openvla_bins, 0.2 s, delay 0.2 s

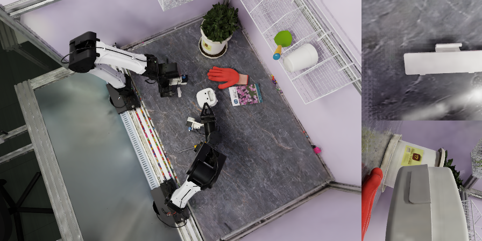R 131 -70 886, -11 -97 22, -33 -17 -93, 39. L -58 -174 951, 25 18 95, 9 97 -21, 81. Camera 941, 0 -19 -98

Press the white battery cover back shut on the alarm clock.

129 129 128 127 128 129 0 129 129 128 128 128 128 236
